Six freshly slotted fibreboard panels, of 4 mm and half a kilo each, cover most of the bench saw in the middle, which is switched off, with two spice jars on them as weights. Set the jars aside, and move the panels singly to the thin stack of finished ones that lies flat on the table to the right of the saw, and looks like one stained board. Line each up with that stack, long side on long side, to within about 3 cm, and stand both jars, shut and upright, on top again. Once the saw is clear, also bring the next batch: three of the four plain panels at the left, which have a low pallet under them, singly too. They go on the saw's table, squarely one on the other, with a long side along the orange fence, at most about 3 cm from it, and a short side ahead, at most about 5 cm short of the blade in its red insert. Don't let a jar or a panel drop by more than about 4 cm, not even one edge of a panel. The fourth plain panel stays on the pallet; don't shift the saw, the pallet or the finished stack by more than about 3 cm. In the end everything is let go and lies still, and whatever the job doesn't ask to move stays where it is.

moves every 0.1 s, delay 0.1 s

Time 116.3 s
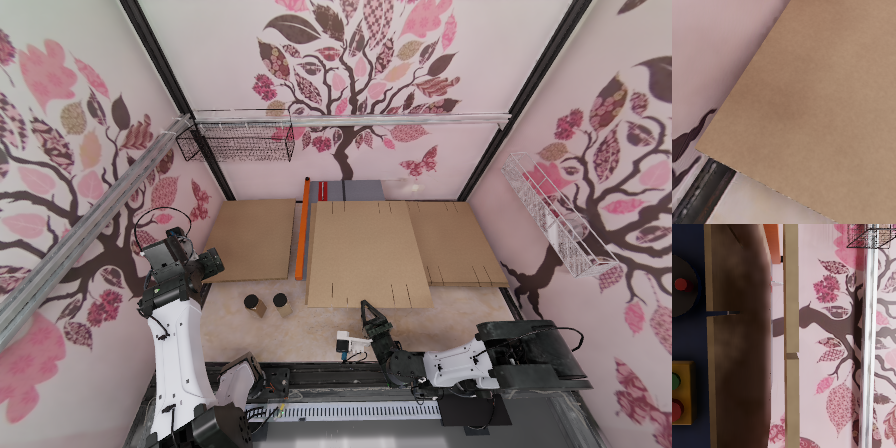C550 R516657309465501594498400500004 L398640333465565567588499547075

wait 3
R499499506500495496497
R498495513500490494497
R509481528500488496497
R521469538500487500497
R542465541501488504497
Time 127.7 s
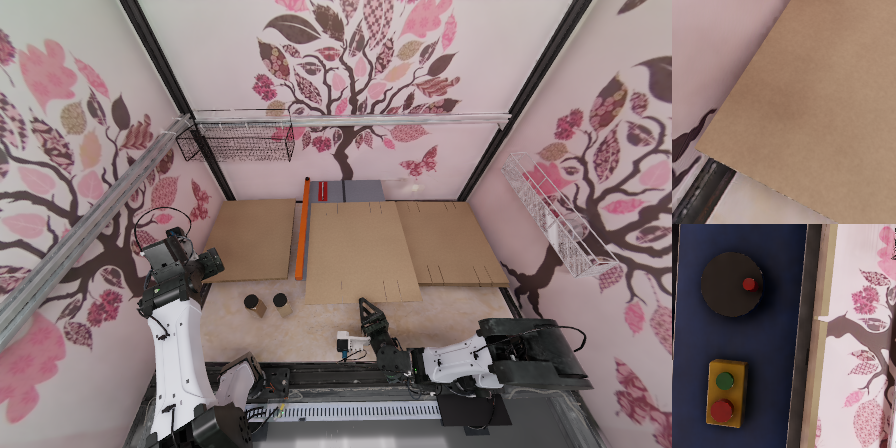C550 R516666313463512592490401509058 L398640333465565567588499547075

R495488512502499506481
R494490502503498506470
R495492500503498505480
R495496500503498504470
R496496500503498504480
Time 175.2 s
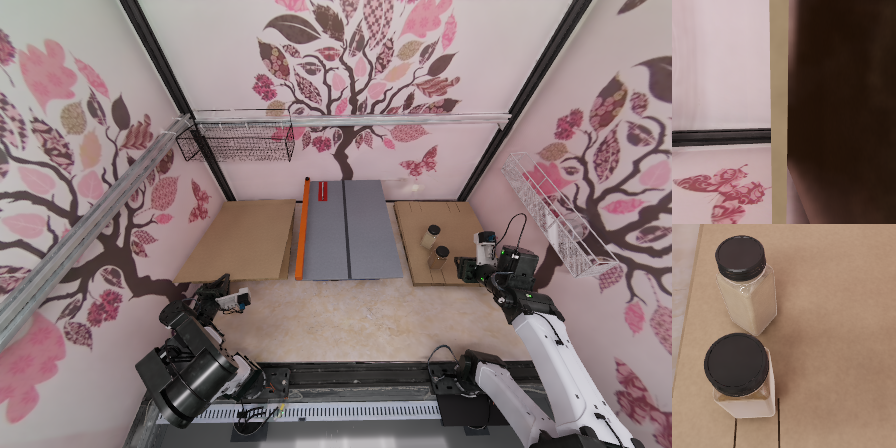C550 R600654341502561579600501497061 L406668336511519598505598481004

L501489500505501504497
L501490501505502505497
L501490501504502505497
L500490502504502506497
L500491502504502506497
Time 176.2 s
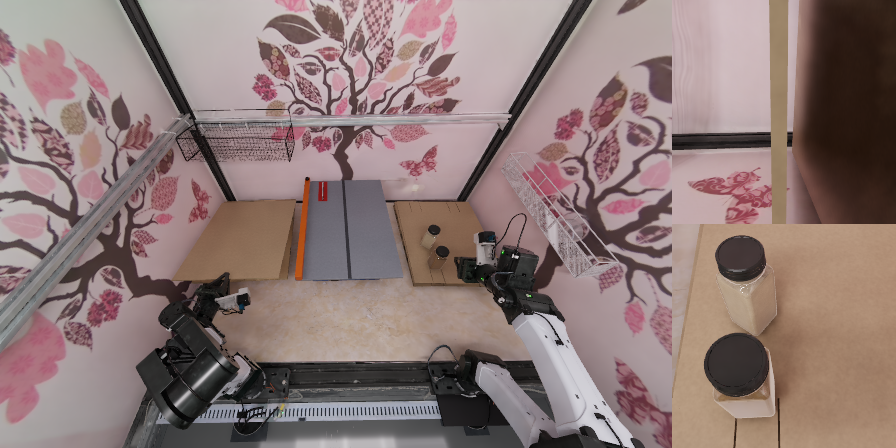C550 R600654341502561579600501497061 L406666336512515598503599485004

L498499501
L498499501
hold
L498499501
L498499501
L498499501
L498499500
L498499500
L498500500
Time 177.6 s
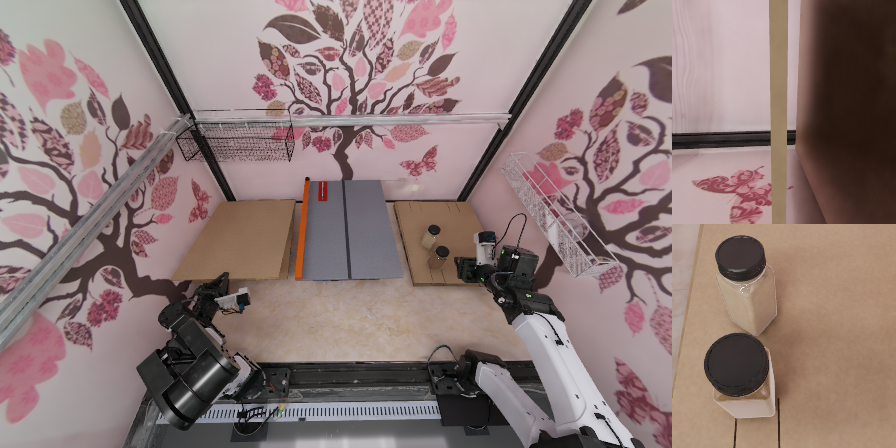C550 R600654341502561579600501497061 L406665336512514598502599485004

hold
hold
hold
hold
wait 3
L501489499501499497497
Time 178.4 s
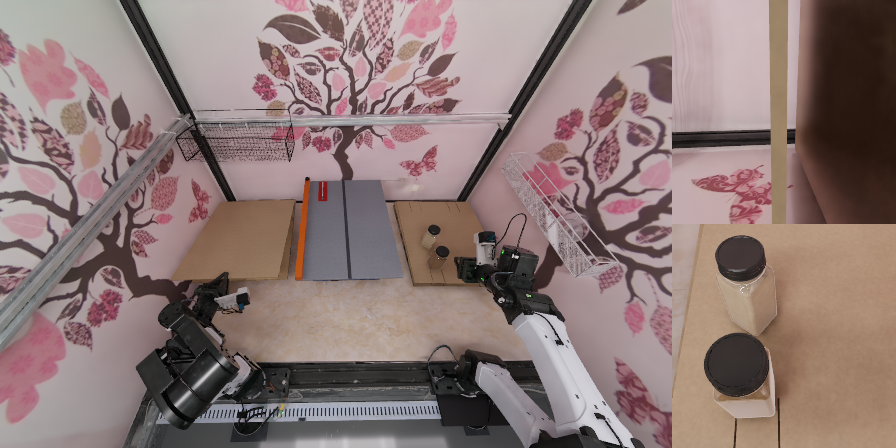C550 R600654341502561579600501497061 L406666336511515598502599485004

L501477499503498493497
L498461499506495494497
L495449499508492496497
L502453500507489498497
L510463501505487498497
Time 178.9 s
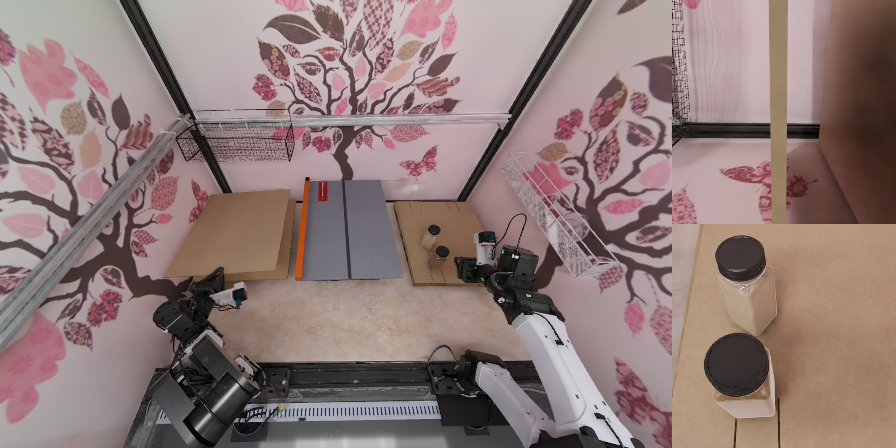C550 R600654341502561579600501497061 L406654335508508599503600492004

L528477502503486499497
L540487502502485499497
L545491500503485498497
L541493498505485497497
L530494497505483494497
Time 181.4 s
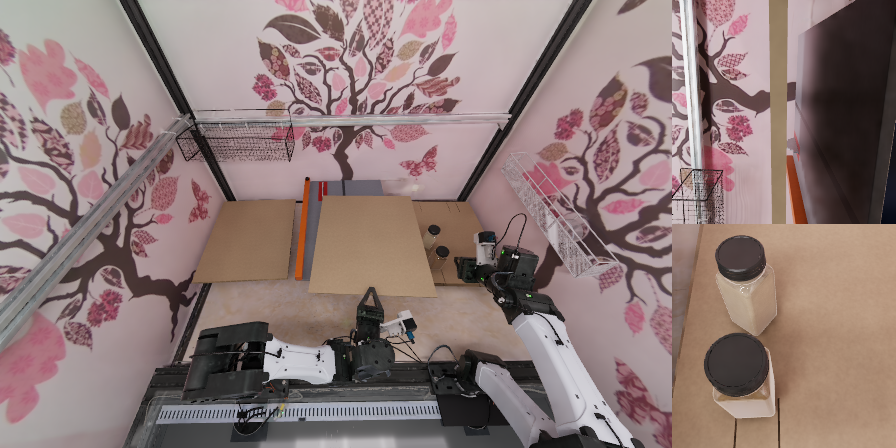C550 R600654341502561579600501497061 L522649315518505598503600494004

L481514502501492507497
L482513502501492508497
L484509502501493507497
L487503502501493504497
L490499502501495502497
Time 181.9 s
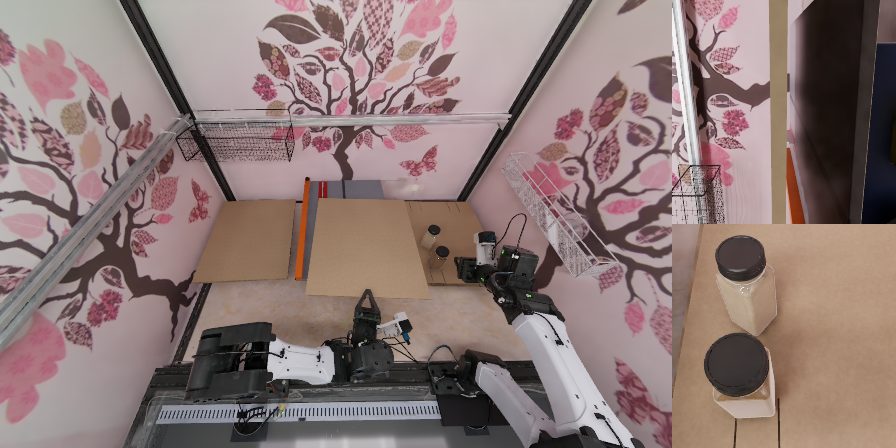C550 R600654341502561579600501497061 L520653315516507599498600494004

L493498501501496501497
L496498501
L498498500
hold
hold
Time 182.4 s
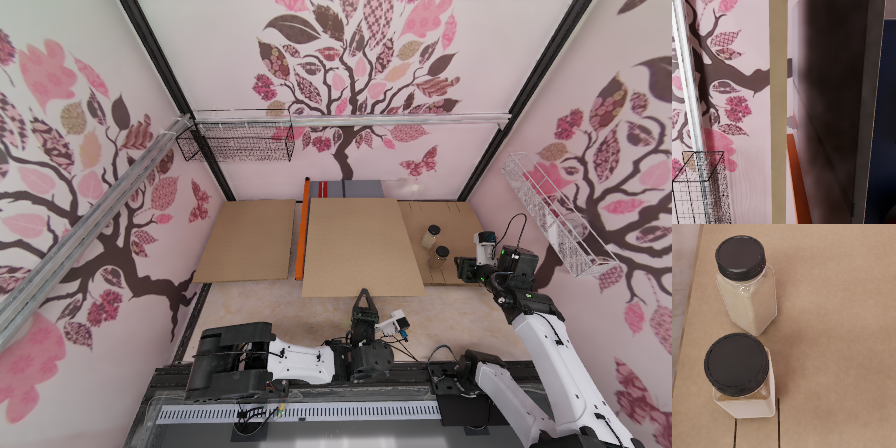C550 R600654341502561579600501497061 L517653316511506599497600495004

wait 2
L502501498
L503503497
L502510497498502502497
L501517497496502503497
L501522497495502505497
L502523497494503505497
L505517497495504504519
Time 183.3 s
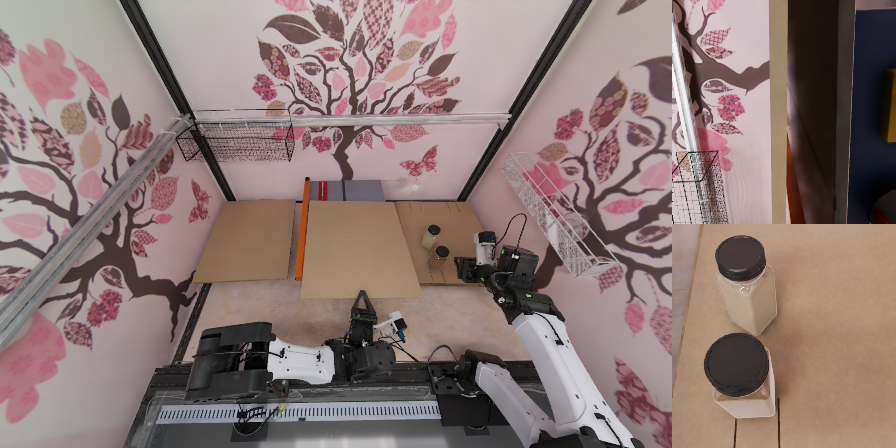C550 R600654341502561579600501497061 L516656316510508599497600492004

L506514498495504507519
L502515497492503509517
L500514497489502507500
L498512497486501505500
L495512497484500505500
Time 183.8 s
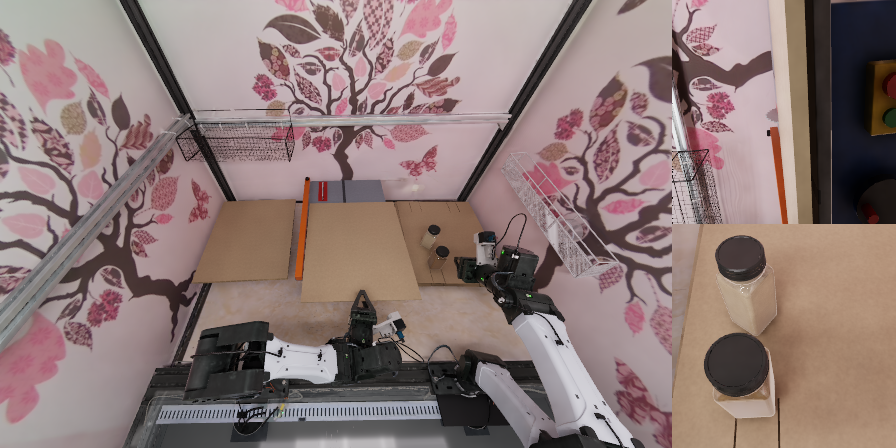C550 R600654341502561579600501497061 L516658316508513599493599488025

L493515496481499506507
L490517495479497507507
L487518494473496509510
L485521492469494511507
L485525490462494512512
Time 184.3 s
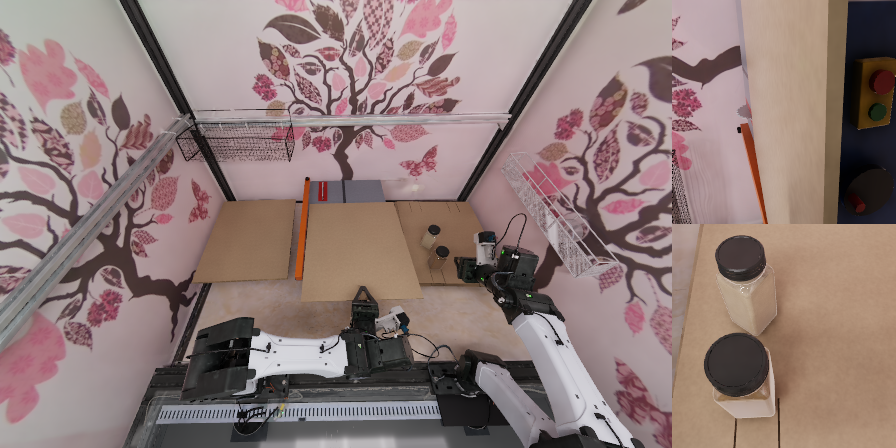C550 R600654341502561579600501497061 L516654316505530595496595470036

L485529487456494513509
L486531485452496513511
L487530483450498512507
L488529484452499509509
L489527484453499507506
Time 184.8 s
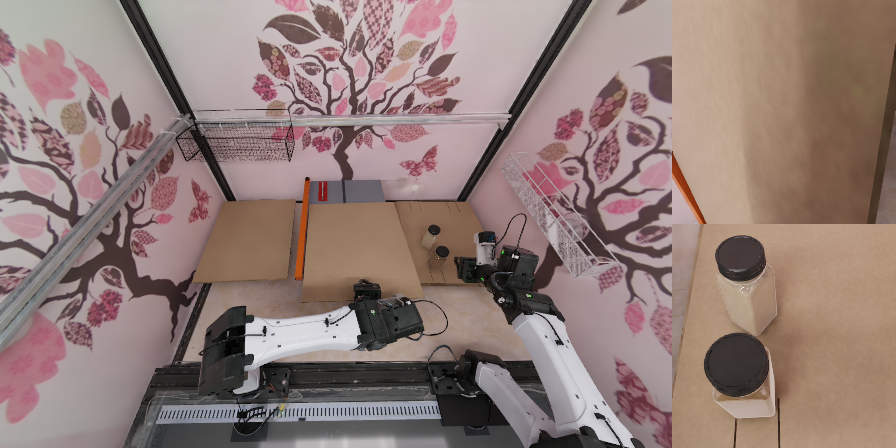C550 R600654341502561579600501497061 L516655318499567574499574433054

L489525478465498507500
L490523472475498508500
L488522465482499510500
L488520464486499511500
L491502475495499509500
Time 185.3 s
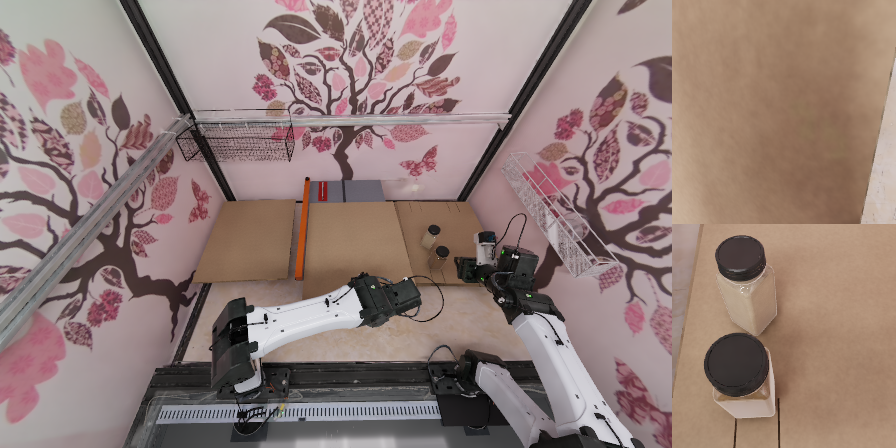C550 R600654341502561579600501497061 L515657315497584555501555416058

L491489484502499508500
L493475490508499507500
L493468493512499506500
L497468491510500504500
L500472490508501502500
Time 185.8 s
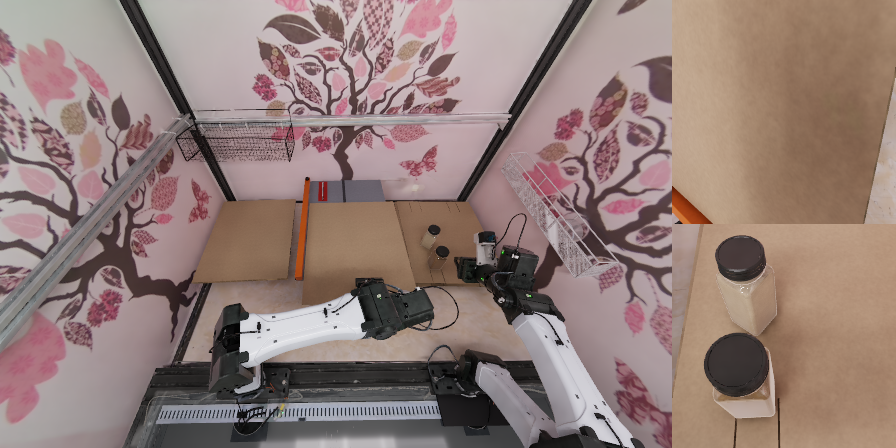C550 R600654341502561579600501497061 L518644313500574567502567426058

L497486491503501503500
L493500491499500506500
L490509491496500507500
L490511491494500507500
L491511490494500507500
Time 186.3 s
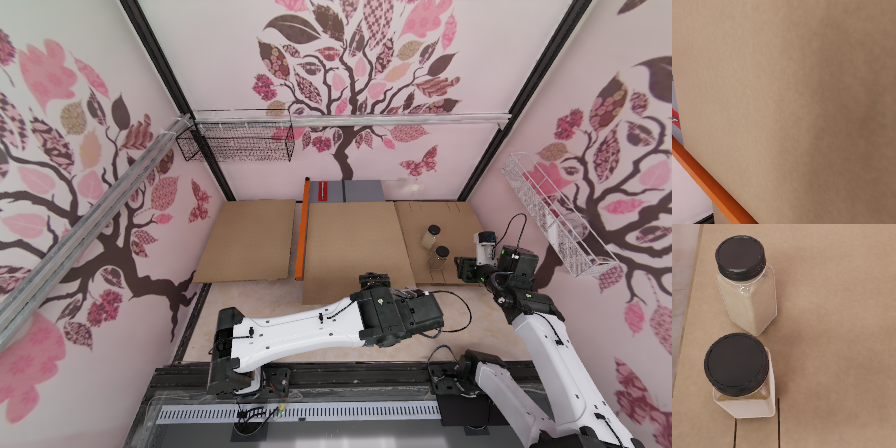C550 R600654341502561579600501497061 L520638313503568573504573432058

L491512490493500507500
L493511490494500506500
L495510492494500505500
L497508494495500504500
L499507497497500503500
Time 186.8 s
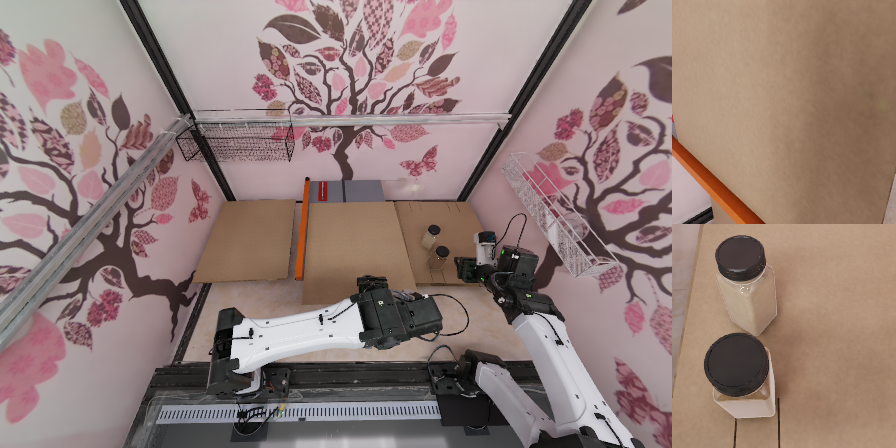C550 R600654341502561579600501497061 L517638311499571570501570429058

L501507499
L502506500
L501503500
hold
hold
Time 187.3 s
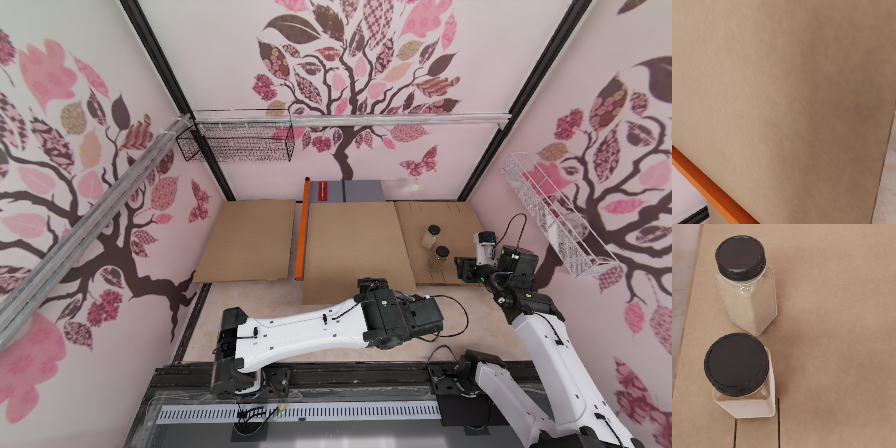C550 R600654341502561579600501497061 L518640311498572569500569428058

hold
L493500502501502498500
L485501505502504496500
L460503507502506496494
L442499509503507494494
L427498511503507494492
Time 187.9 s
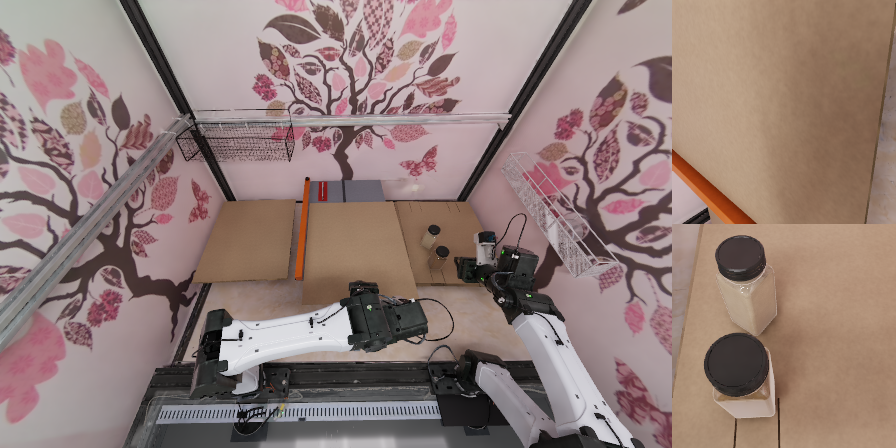C550 R600654341502561579600501497061 L509644311499572569496569428055

L424500511503509495495
L427505510503511496493
L430509509503514497495
L437508509504515497493
L444506509505517497495
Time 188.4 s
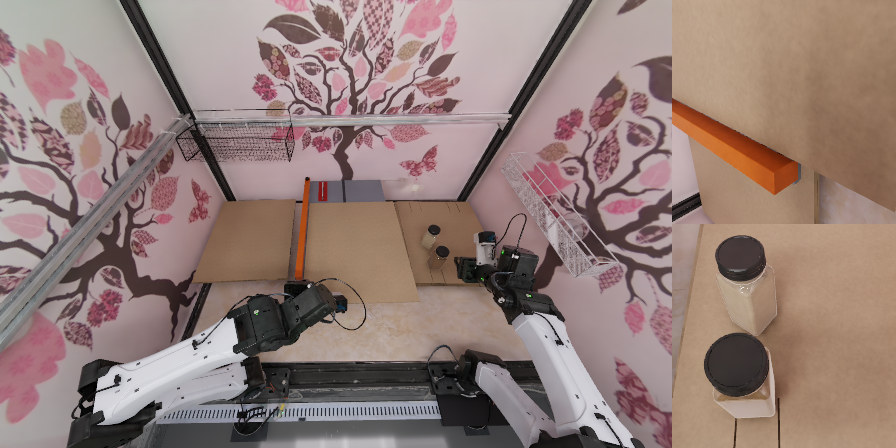C550 R600654341502561579600501497061 L469647315507571571499571429043

L457504510506516497495
L467503511507516497500
L477505515508516498500
L479504519511515498500
L472506528514512500500
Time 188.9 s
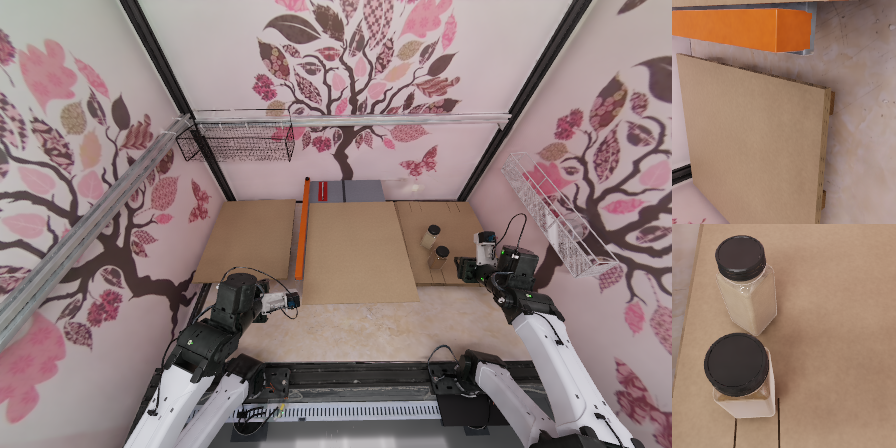C550 R600654341502561579600501497061 L446651318507568573504573432038

L464507535517509502500
L454516543518505504500
L448524549518502506500
L448533548515500505500
L448534545514498505500
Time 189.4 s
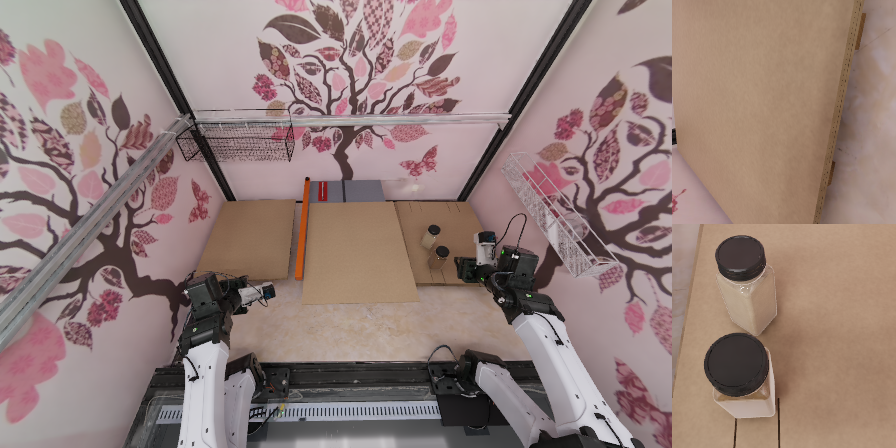C550 R600654341502561579600501497061 L422669329500566575513574435038

L460529533510498503500
L471525522506498501500
L485506515507500503500
L493494511508502503500
L498490508508503503500
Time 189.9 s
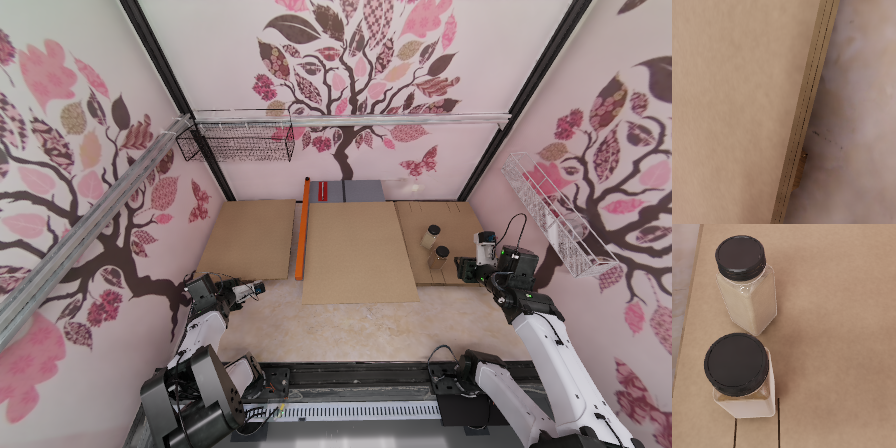C550 R600654341502561579600501497061 L411684335498569573520572433038

L500492505506503502500
L501494503506503502500
L501495503505503502500
L501496502504502501500
L501495502503502501500
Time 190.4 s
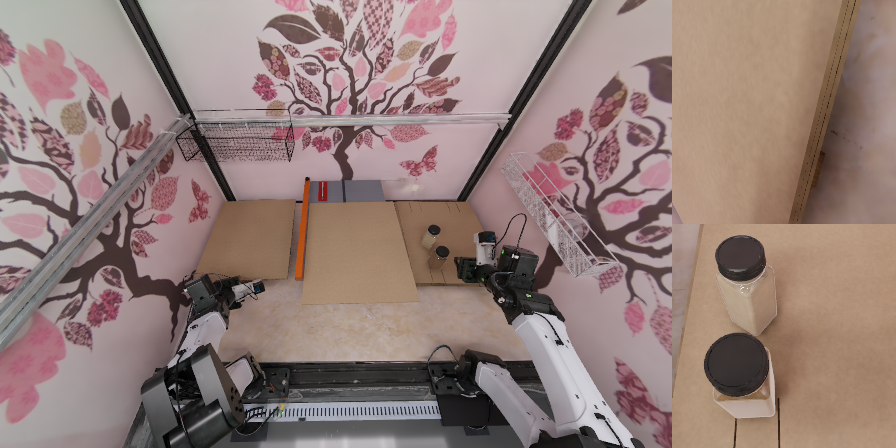C550 R600654341502561579600501497061 L411683337497566575518575436038

L501496501
hold
hold
L500502499
L500502499
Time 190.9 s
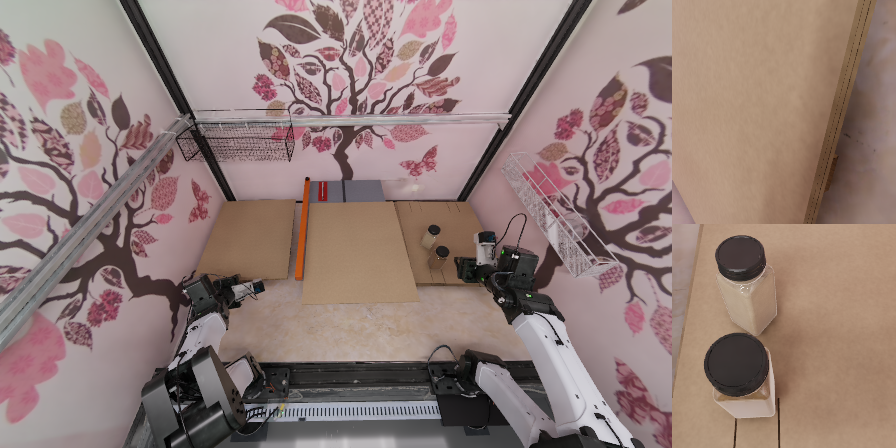C550 R600654341502561579600501497061 L411681337498563577516577438038

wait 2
L496506510502498502500
L492510520505497503500
L493516521504497502500
L494516518503498502500
L496513514502498502500
L497515510499498501500
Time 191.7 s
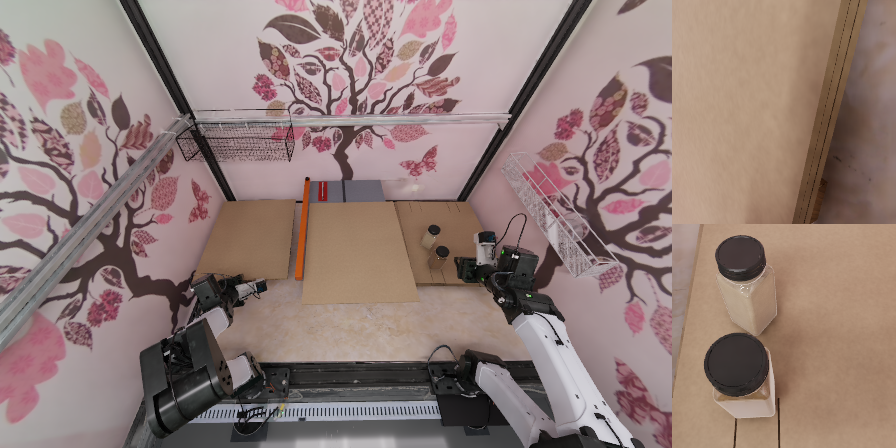C550 R600654341502561579600501497061 L410688341499563577516577438038

L502522497492497498500
L505527484487496496500
L507531476483495494500
L509537469480494493500
L512541465478495492500
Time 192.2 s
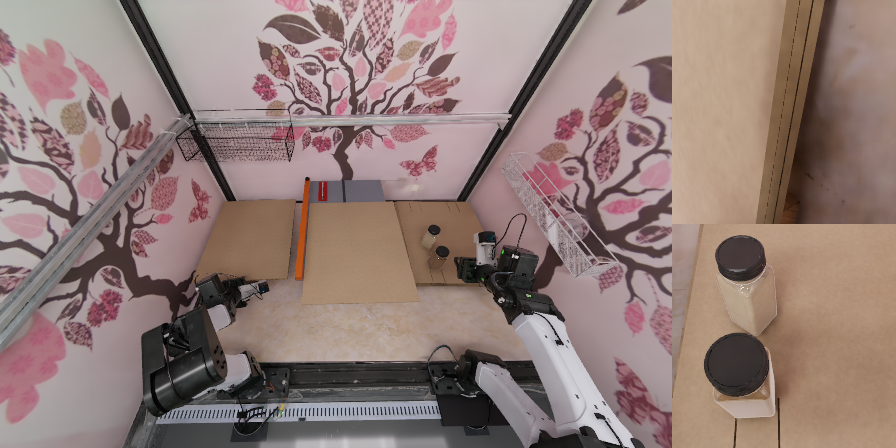C550 R600654341502561579600501497061 L411693341499566575517574435038

L515546461475496490500
L516545454476496490500
L518544448476497490500
L521544440476497489500
L522545436476497488500
L523545435476497488500
L524544436476498487500
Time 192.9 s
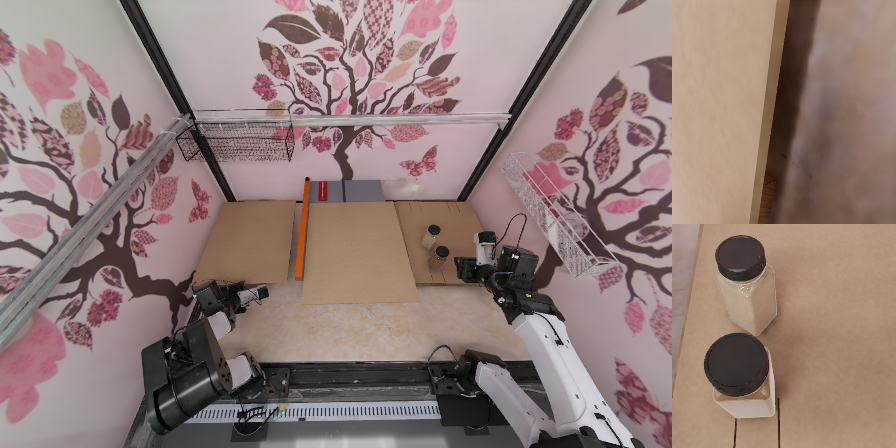C550 R600654341502561579600501497061 L411693336498566575517574435038

L524544436476497487500
L523543438476497486500
L522541448478496487500
L520539458479496487500
L517529472485498490500
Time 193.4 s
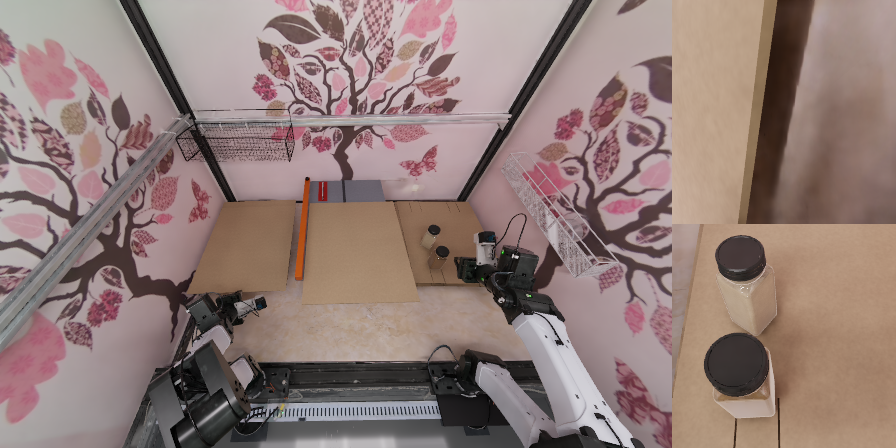C550 R600654341502561579600501497061 L411693327497567574518574435038

L511516484491499494500
L503496501501501500500
L499486510506502502500
L496482513508502503500
L494480515509502504500
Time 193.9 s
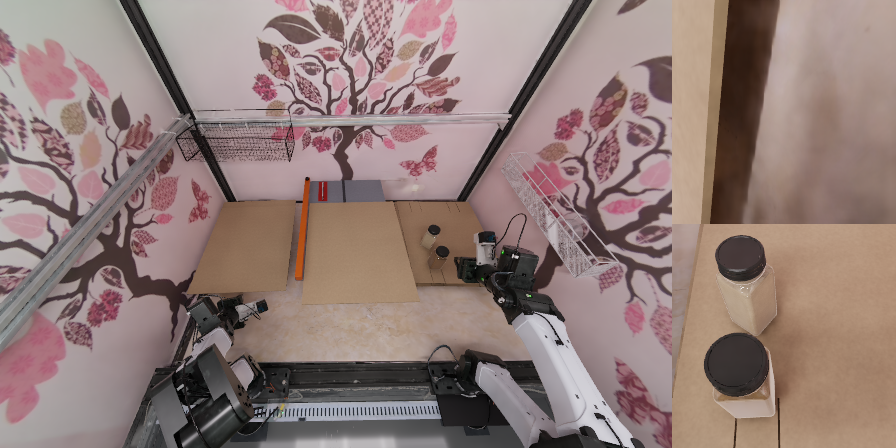C550 R600654341502561579600501497061 L413695325498569573520571433038

L495484513507502503500
L496487510505502502500
L497490508503501501500
L497491507
L497491506
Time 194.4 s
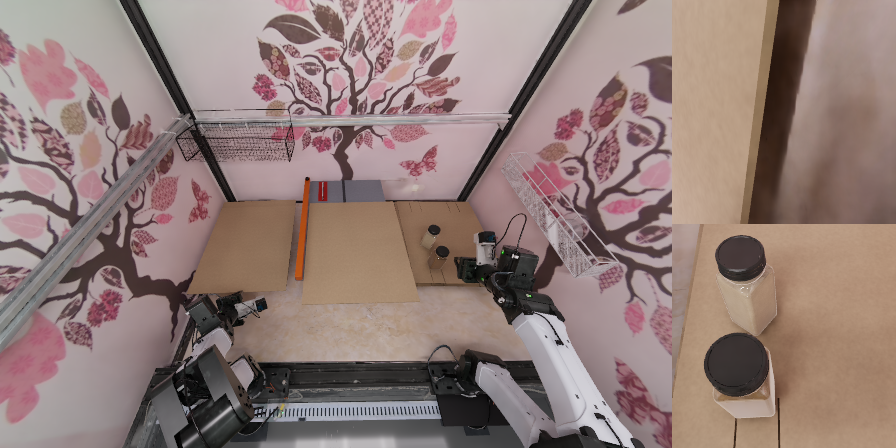C550 R600654341502561579600501497061 L412692327498565576518575436038

L497491506
L498493505
L499496503
hold
hold
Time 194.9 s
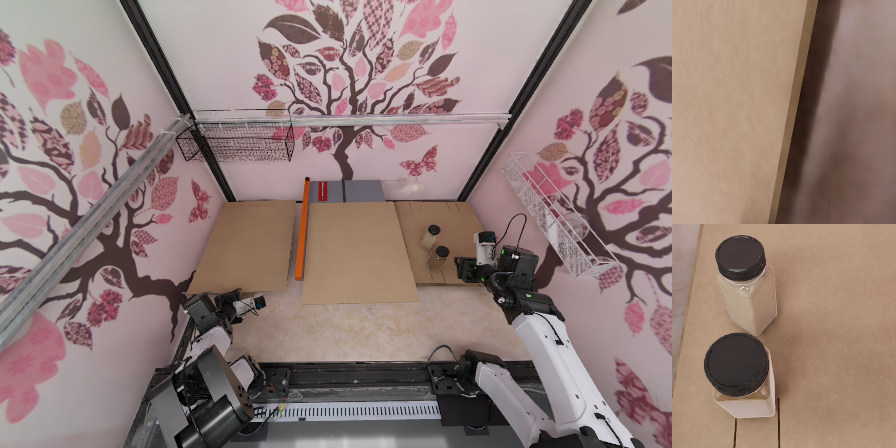C550 R600654341502561579600501497061 L411690328497564577517576438038

hold
hold
hold
L496494510506503500506
L491487521512506502506
L487487526514507502511
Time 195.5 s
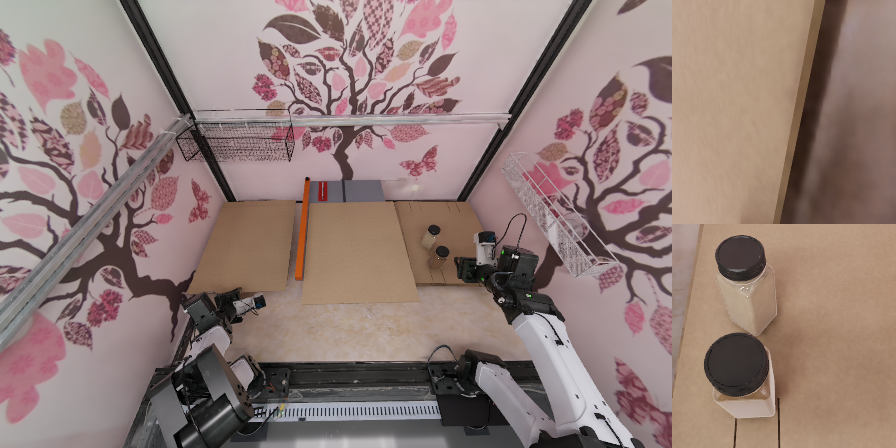C550 R600654341502561579600501497061 L411690329499563578517577438041

L484487527515506503508
L486486526515507503512
L489487525515509503508
L494471516521512506491
L498455507528516509488
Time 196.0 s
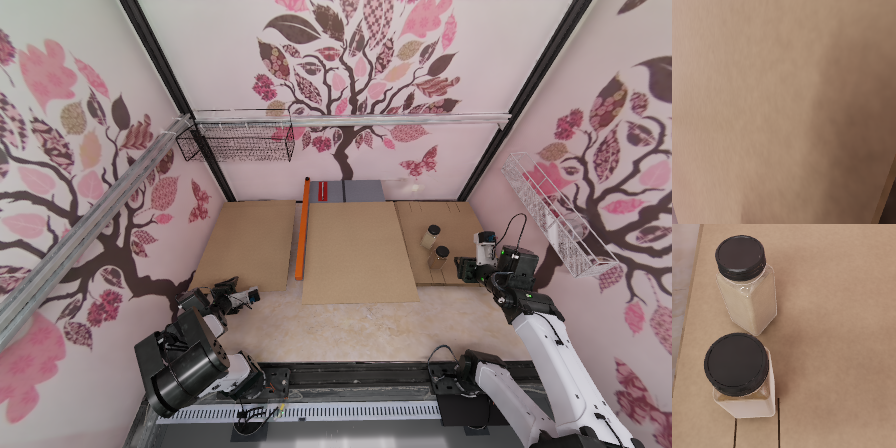C550 R600654341502561579600501497061 L407689338507552585516584448055

L500445501531514513475
L502439499532512515481
L506443498529509516472
L506447498526506515481
L505470497517504510481
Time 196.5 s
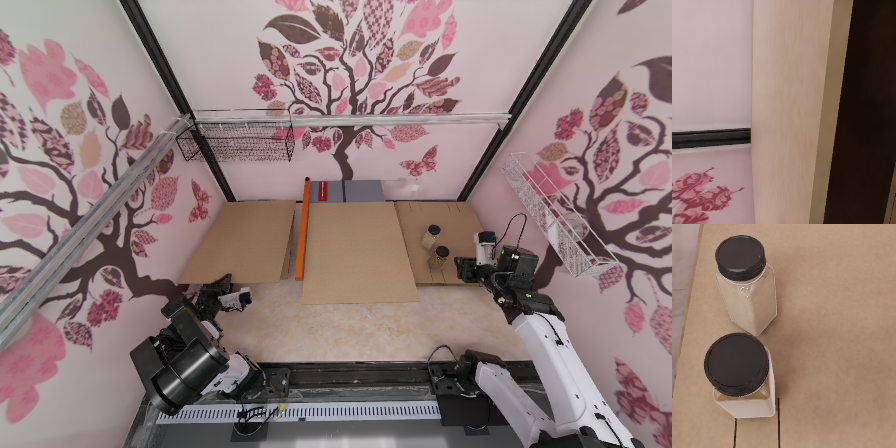C550 R600654341502561579600501497061 L405674338512526596504596473015

L503489496508501505491
L502498496503500501500
L503499497502500499500
L502490497504500499500
L502482496506500499497
L502482496506500499497
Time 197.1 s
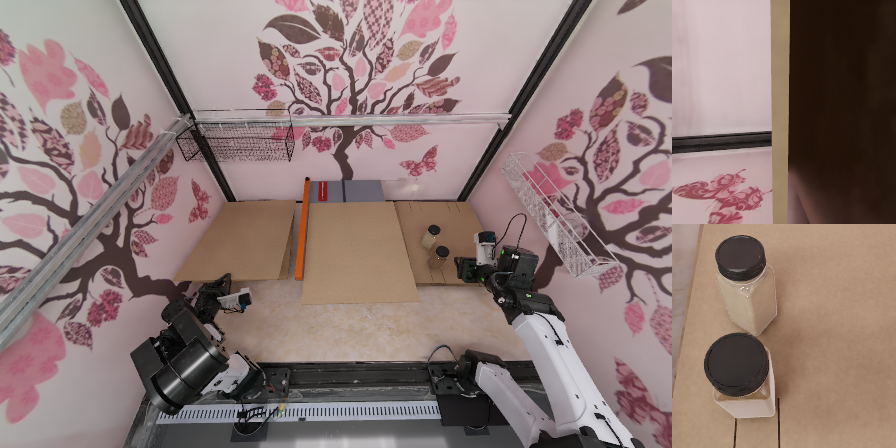C550 R600654341502561579600501497061 L405671337512520597501598480004

L503484497506500500497
L502486498505500502497
L502487499505501503497
L502488499505501504497
L502488499505501504497
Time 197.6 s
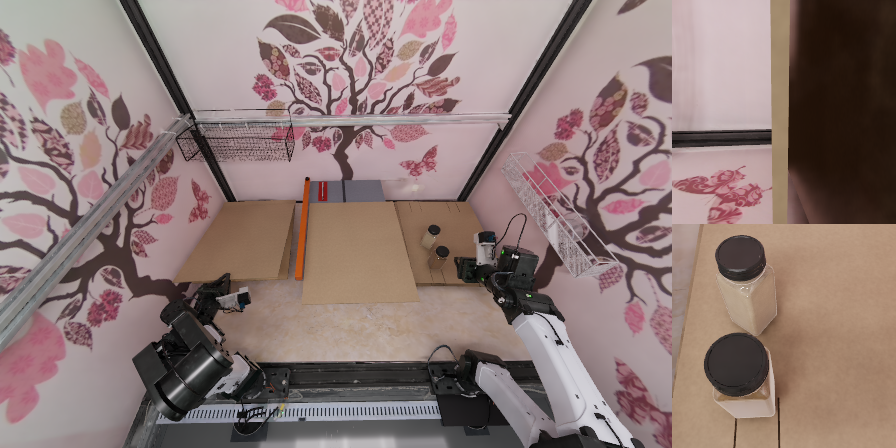C550 R600654341502561579600501497061 L405669337512519598505598481004

L502489499505501504497
L501489500505501504497
L500489501505501505497
L500490501504501505497
L499490502504501506497
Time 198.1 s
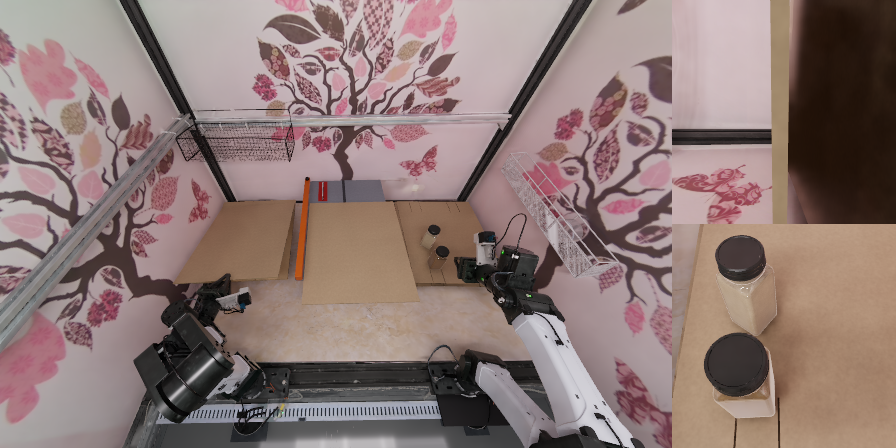C550 R600654341502561579600501497061 L406669336511518598507598482004

L499491502504501506497
L499491502504501506497
L499492501503501506497
L499494501502501505497
L499497501501500503497
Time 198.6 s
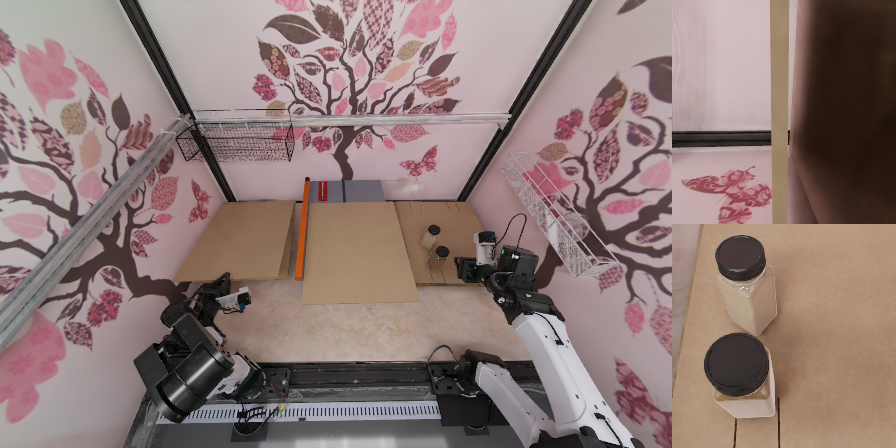C550 R600654341502561579600501497061 L406667336512515598504599484004

L498498501
L498498501
L498498501
L498499501
L498499501
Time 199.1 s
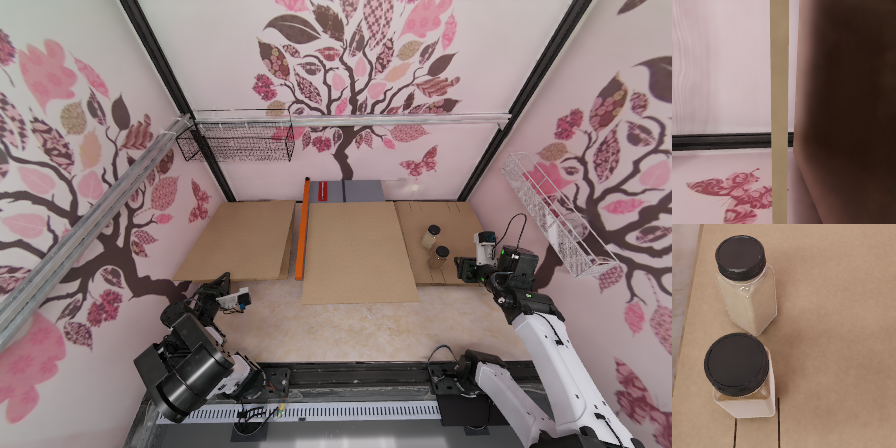C550 R600654341502561579600501497061 L406667336512515598503599485004

hold
hold
hold
L498500500
L498500500
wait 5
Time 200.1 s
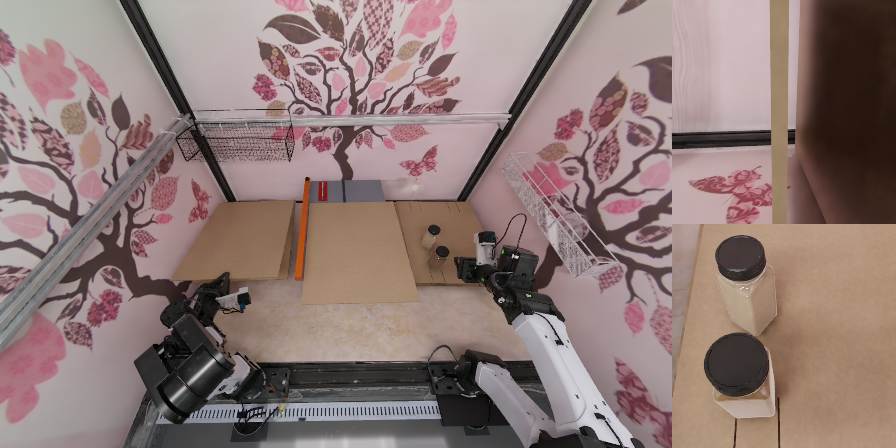C550 R600654341502561579600501497061 L406667336511515598502599485004

hold
L500490500501499496497
L501479500502498493497
L498462500505496494497
L494452501507494495497
L498454502506491496497
L504462503504488497497
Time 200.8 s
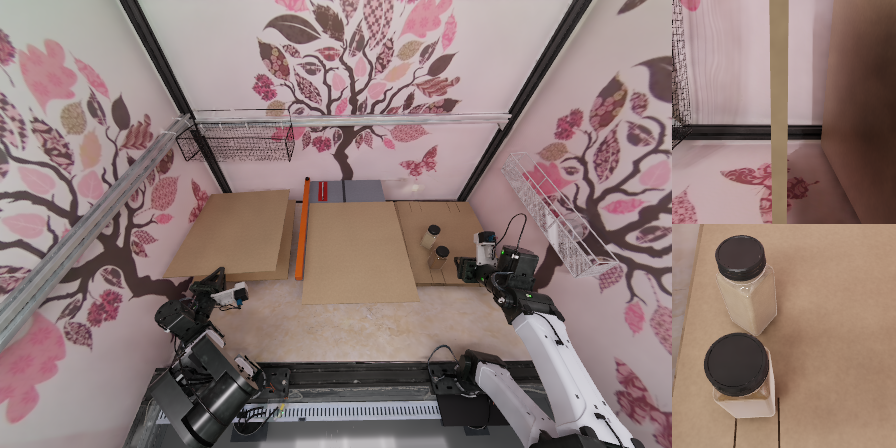C550 R600654341502561579600501497061 L406654336509507599503600492004

L522476503502486498497
L535487504501485499497
L543490502503486498497
L542493500504486497497
L533494500504484494497
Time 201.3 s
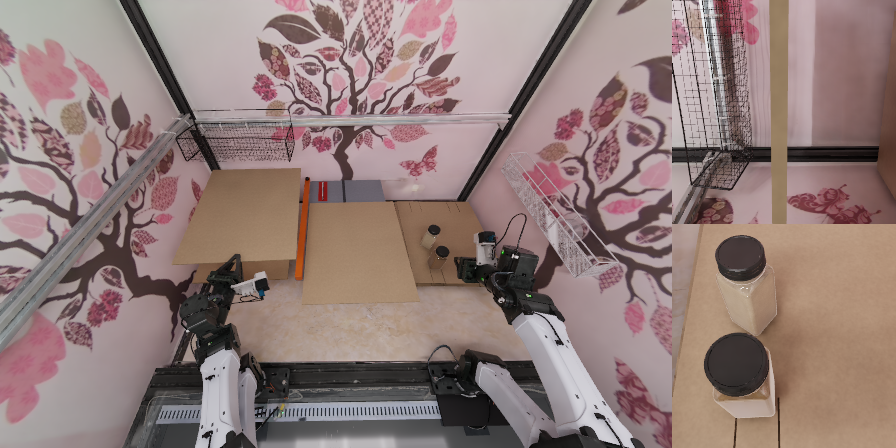C550 R600654341502561579600501497061 L427639337508497600496600504004

L524491500505481493497
L518491499505479491497
L517489497505477490497
L522490493504478490497
L528489491505479489497
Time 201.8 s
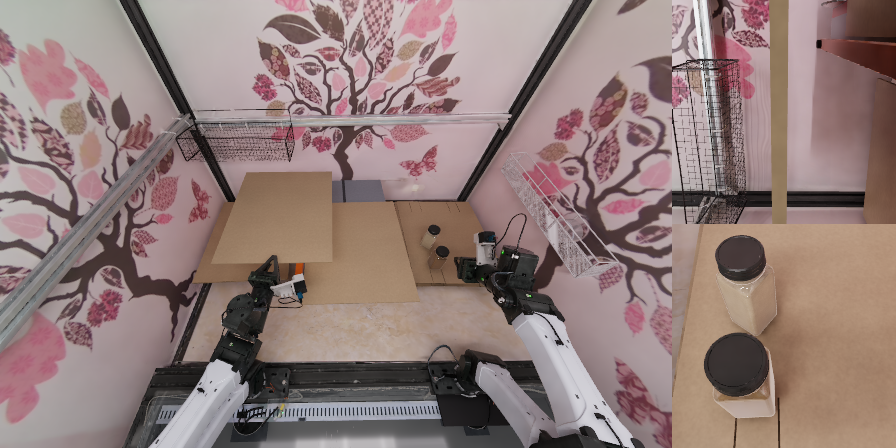C550 R600654341502561579600501497061 L456644336511503599497600498004

L538488485505481490497
L547485481506482490497
L554482478506483491497
L558484477505484492497
L558489476504484494497
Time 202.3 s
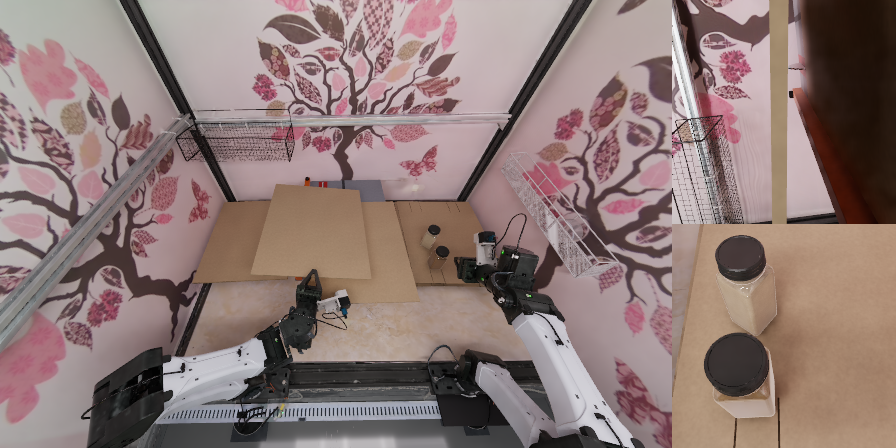C550 R600654341502561579600501497061 L484649328512507599488599495004

L558496475503485497497
L552503477502486499497
L548509478501488502497
L531515486498493498497
L516521493497498495497
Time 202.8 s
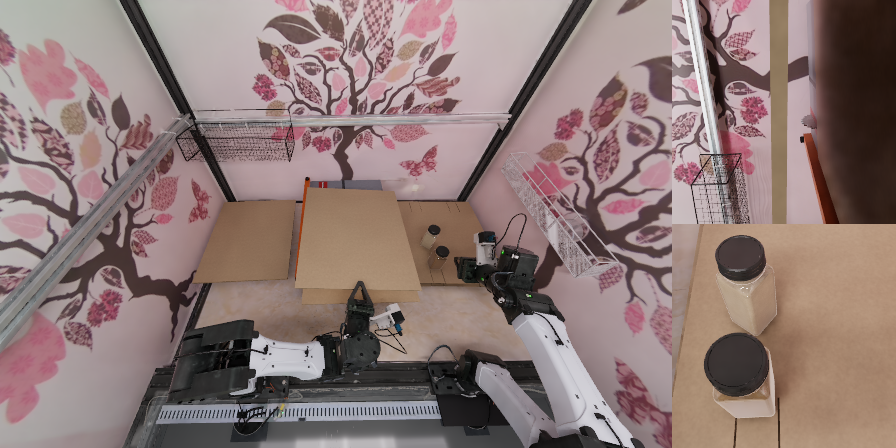C550 R600654341502561579600501497061 L517646318513504599494600497004

L499522499497497498497
L491521502498495503497
L489519502499494506497
L488518502500493508497
L487518503500493509497
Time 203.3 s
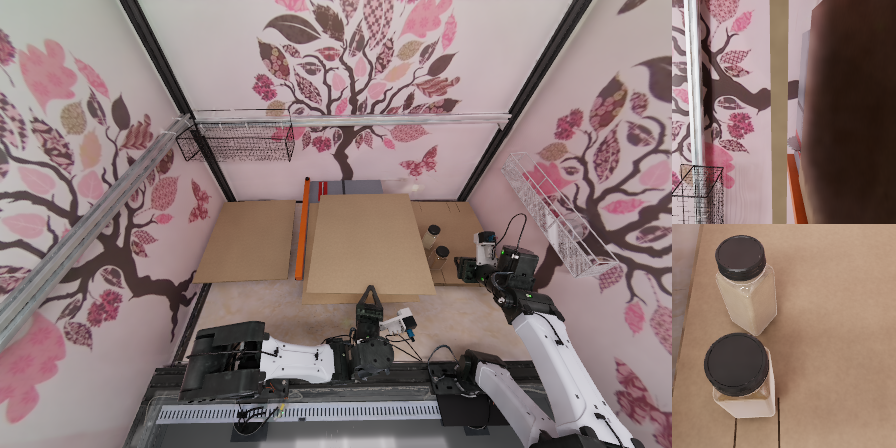C550 R600654341502561579600501497061 L522647316518505598505600494004

L487517503500493510497
L487516502500493509497
L487512502500494508497
L488508502501494506497
L490504502501495504497
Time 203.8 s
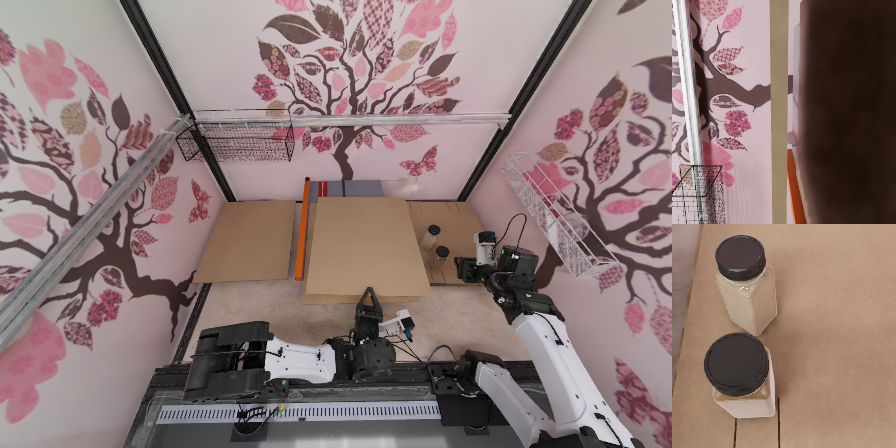C550 R600654341502561579600501497061 L521651316516507599499600494004

L494501501501497502497
L497499501
hold
hold
hold
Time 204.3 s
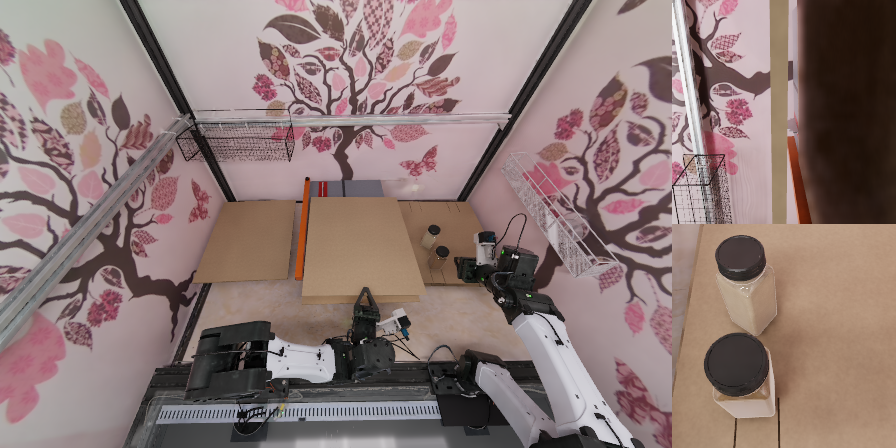C550 R600654341502561579600501497061 L518652316512506599496600494004

hold
hold
hold
hold
hold
